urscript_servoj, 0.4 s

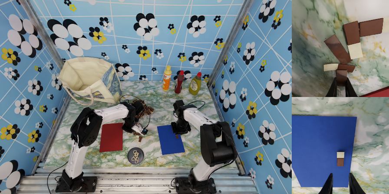R joints 12 95 59 -54 0 4, 272 -250 55, -1 0 -100, 13 -99 -1, 25. L joints -40 125 90 -55 0 78, 312 45 13, -1 0 -100, -88 47 1, 13. Camera -120 -60 886, 63 1 -77, 1 -100 -1
servoj([0.2020, 1.6596, 1.0315, -0.9414, -0.0072, 0.0688]) # right
rq_move(187) # right
servoj([-0.7056, 2.1780, 1.5721, -0.9619, -0.0036, 1.3661]) # left
rq_move(218) # left

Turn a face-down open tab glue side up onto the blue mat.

rq_move(189) # right
servoj([-0.7095, 2.1366, 1.6294, -1.0646, -0.0102, 1.3630]) # left
rq_move(228) # left
